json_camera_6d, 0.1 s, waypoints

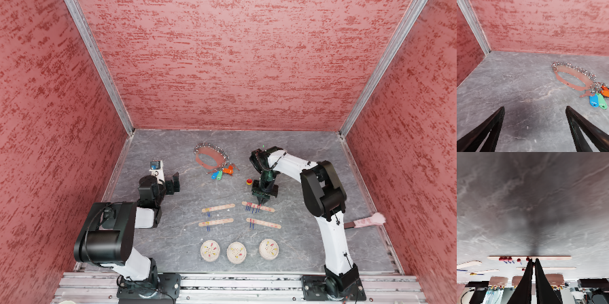R 138 213 940, -11 83 55, 96 23 -16, 4. L -261 97 928, 2 -48 88, 100 -3 -5, 92. Camera 882, 1 -63 -77
{"right": {"position": [0.138, 0.213, 0.940], "rotation": [0.257, -0.509, 0.821, 0.960, 0.233, -0.156], "gripper": 0.004}, "left": {"position": [-0.261, 0.097, 0.928], "rotation": [-0.052, -0.875, -0.482, 0.998, -0.034, -0.045], "gripper": 0.092}}

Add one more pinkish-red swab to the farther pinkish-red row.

{"right": {"position": [0.142, 0.215, 0.938], "rotation": [0.259, -0.507, 0.822, 0.961, 0.218, -0.169], "gripper": 0.000}, "left": {"position": [-0.261, 0.096, 0.928], "rotation": [-0.052, -0.874, -0.483, 0.998, -0.034, -0.045], "gripper": 0.092}}
